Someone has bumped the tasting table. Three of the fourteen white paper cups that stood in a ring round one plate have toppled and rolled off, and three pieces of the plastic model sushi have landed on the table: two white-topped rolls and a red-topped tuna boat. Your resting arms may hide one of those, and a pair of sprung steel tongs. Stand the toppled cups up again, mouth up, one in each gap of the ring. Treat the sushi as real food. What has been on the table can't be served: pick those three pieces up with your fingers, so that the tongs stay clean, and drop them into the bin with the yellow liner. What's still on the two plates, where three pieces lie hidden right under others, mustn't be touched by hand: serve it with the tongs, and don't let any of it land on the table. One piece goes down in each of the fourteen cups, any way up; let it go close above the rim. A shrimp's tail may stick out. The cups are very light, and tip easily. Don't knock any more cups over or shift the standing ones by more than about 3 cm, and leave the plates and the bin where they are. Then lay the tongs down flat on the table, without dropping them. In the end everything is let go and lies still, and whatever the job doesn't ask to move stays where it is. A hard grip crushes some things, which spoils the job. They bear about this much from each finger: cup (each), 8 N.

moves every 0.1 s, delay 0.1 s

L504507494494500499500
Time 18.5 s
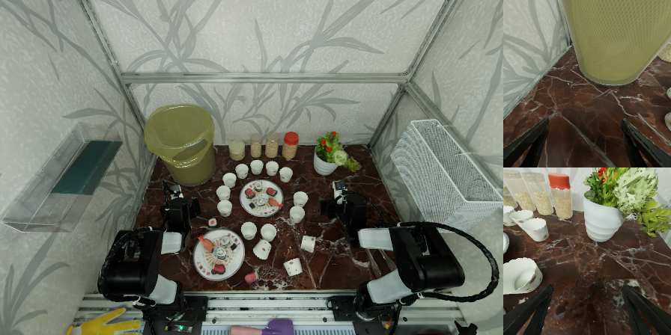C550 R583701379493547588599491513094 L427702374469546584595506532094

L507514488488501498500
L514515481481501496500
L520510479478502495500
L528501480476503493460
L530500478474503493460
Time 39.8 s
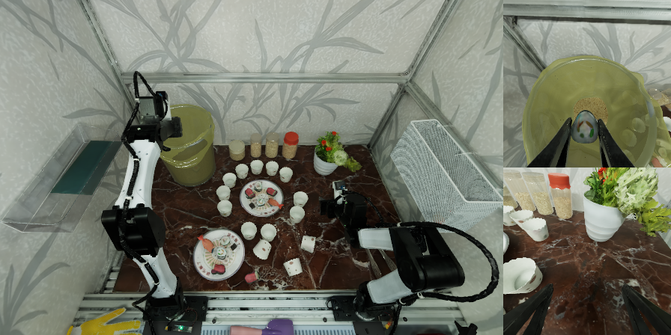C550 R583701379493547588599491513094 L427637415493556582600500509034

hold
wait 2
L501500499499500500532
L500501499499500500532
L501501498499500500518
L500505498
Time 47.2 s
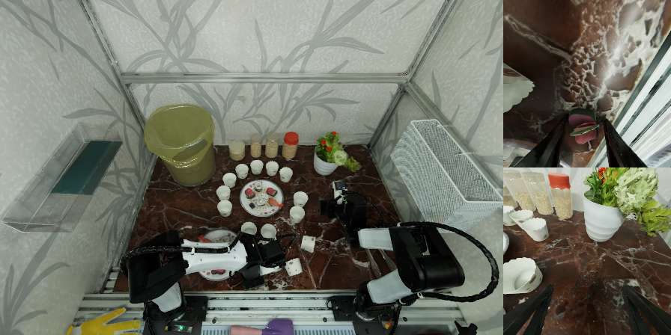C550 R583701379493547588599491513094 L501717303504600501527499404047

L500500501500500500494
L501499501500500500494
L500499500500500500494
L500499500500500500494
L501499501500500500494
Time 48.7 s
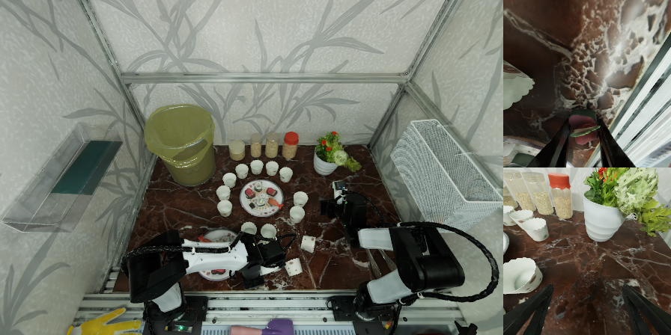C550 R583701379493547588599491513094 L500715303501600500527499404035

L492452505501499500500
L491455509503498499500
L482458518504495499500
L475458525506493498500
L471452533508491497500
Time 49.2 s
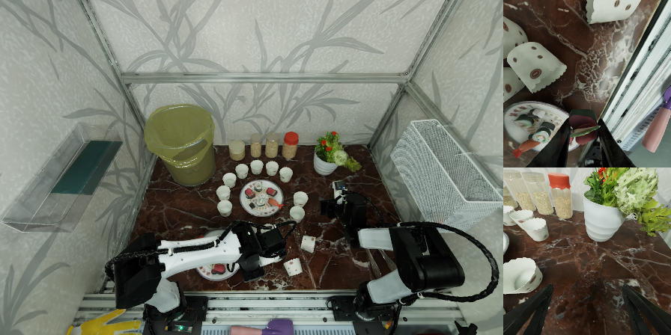C550 R583701379493547588599491513094 L498699308505600504533502406035

L470448537509490496500
L470446541510489495500
L469447542510489494500
L469449542510489494500
L470449542511489494500
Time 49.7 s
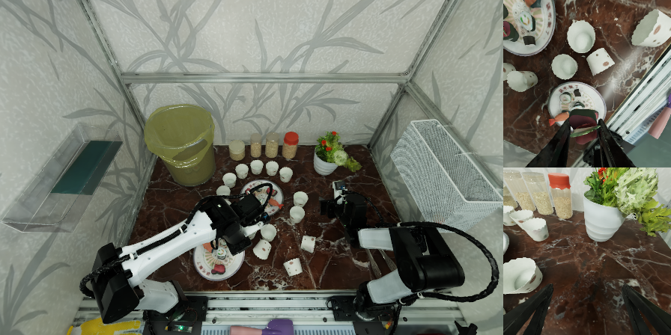C550 R583701379493547588599491513094 L488679326512598517552509415035

L471450544512489493500
L470451545512489493500
L469452547513488492500
L471453548513487491500
L472457550513487491500
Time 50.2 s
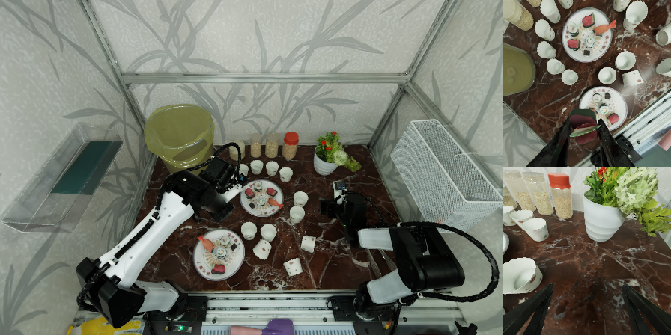C550 R583701379493547588599491513094 L475660347516592537571516431035

L474461553512487491500
L474463556513486490500
L474463560515486489500
L472463563517485488500
L471463565519484488500
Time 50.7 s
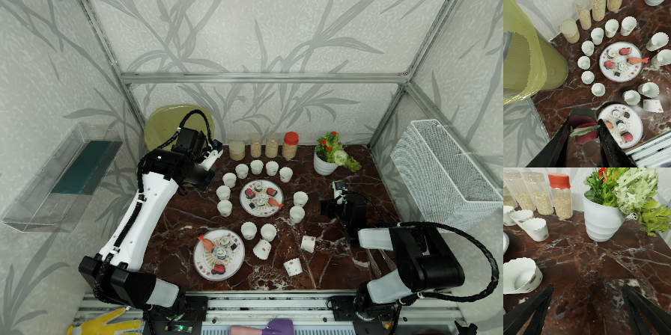C550 R583701379493547588599491513094 L461648368513584552587516453035

L471465567519482488500
L470466568520482487500
L469468569521481487500
L466470569522480487500
L467472567521481488500
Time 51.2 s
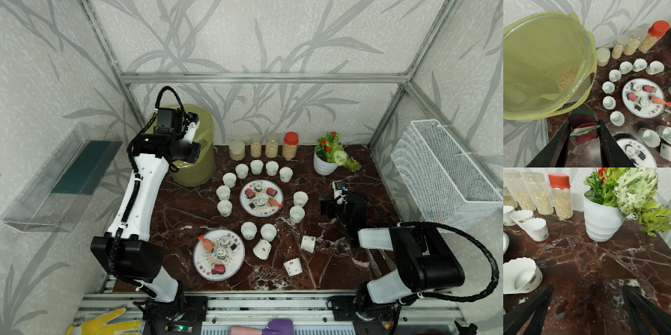C550 R583701379493547588599491513094 L447642392506573568597511479035

L467473566522481488500
L470476557519484490500
L473479549517486492500
L480481537514489495500
L484484529512492497500
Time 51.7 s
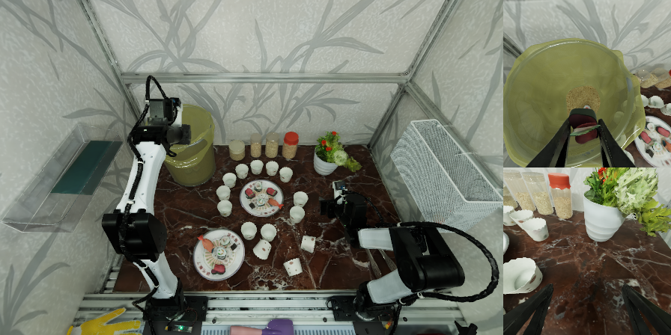C550 R583701379493547588599491513094 L436641411499563578600502500035

L490484519509495498500
L492483514509497499500
L494483511508498500500
L495484509507498500500
L496485508507499500500
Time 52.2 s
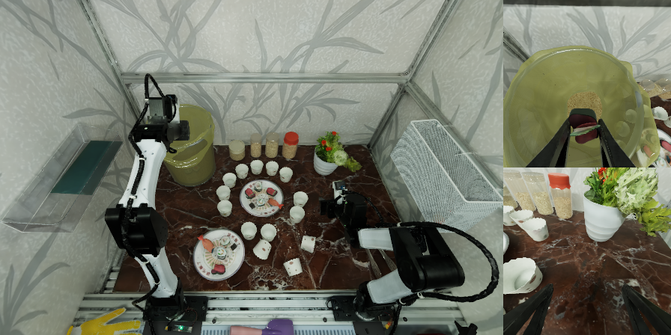C550 R583701379493547588599491513094 L434640414497561579600500503035

L496485508507499500500
L496488507506499500500
L497491505504499500500
L499494503
L500497501
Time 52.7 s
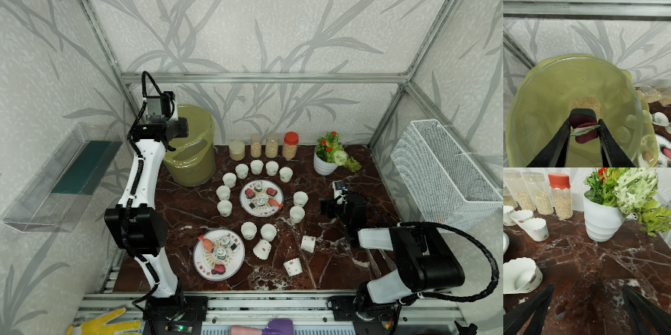C550 R583701379493547588599491513094 L433636416496556583600500504035

hold
L500503500
L501503499
L501503499
L500502499
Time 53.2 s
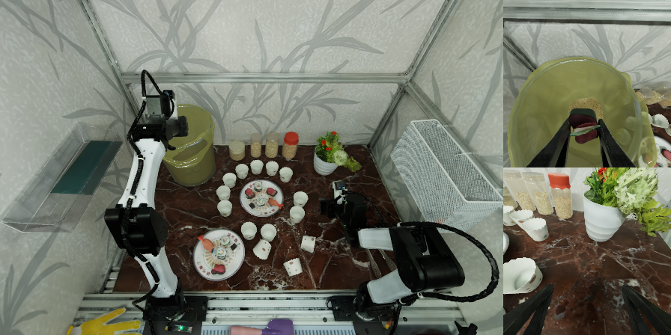C550 R583701379493547588599491513094 L433636416496556583600500504035

L501502499
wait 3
L501502499499500500530
L501502499499500500530
L500502499499500500518
hold
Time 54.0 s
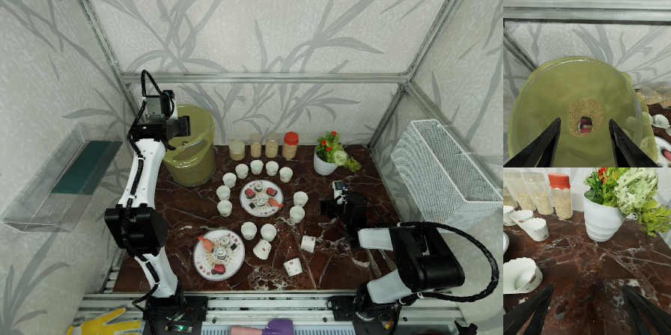C550 R583701379493547588599491513094 L433636416496556583600500505064

hold
hold
hold
hold
L506499494501502501500
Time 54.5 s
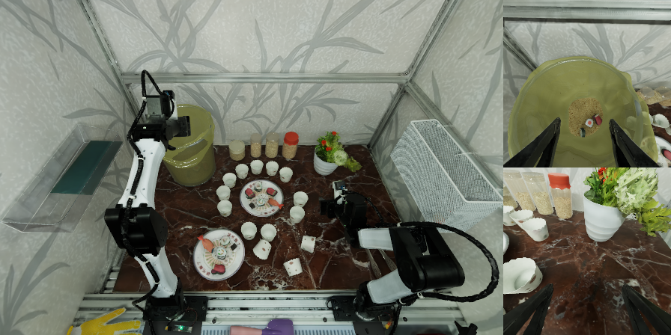C550 R583701379493547588599491513094 L433637416496556583600500505064

L511496490502503501500
L519495478502505502500
L527486468505507503500
L536479456508509504500
L541475450510510505500
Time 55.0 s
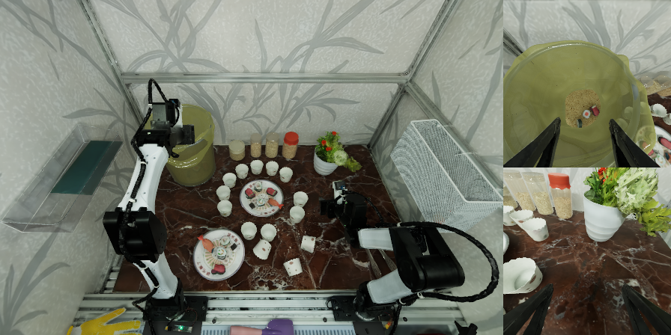C550 R583701379493547588599491513094 L440642407500561579600501500064

L542481448510510506511
L542487449509510506511
L540496451508509505506
L539501452508509505500
L537507453508508505500
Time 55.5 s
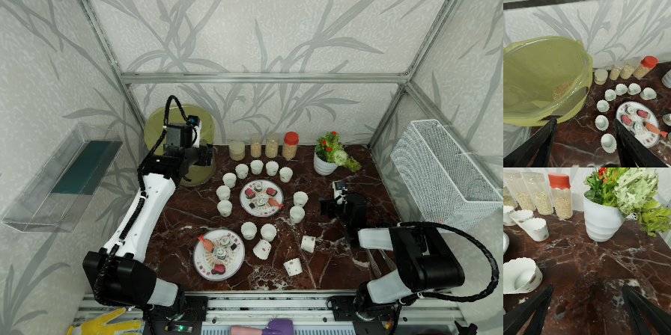C550 R583701379493547588599491513094 L459642385509557582599507485074

L536509454508507504500
L535512456509506503500
L534515458509505502500
L533519460508505501500
L531520462508504500500
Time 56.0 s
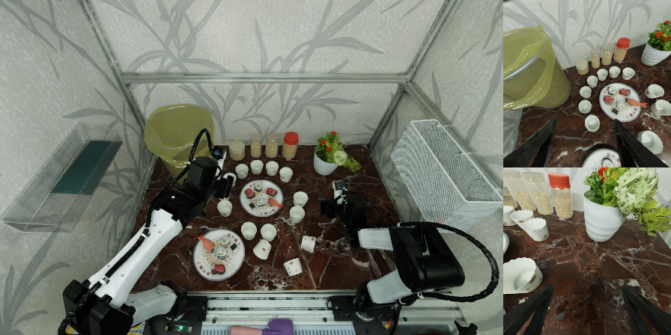C550 R583701379493547588599491513094 L477653365518555581594514469074

L530522463508503499500
L530524464508503498500
L530527465508502497500
L529528467507502496500
L529530468507502495500
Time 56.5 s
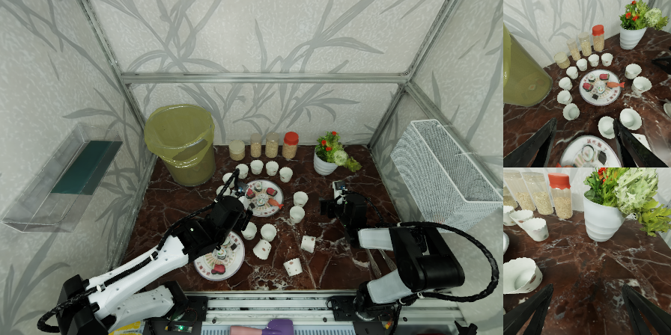C550 R583701379493547588599491513094 L492669347526554580588520458074

L529530469507502494500
L531533470506502494500
L531536470505502495500
L528534473504502496500
L524531475504502496500
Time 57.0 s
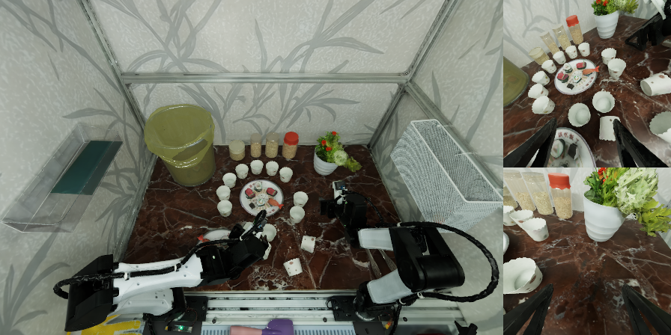C550 R583701379493547588599491513094 L506687331534553578583523448074

L516524481503501498500
L509521485502501500500
L503510494
L499504499502498498500
L497500502502498498500
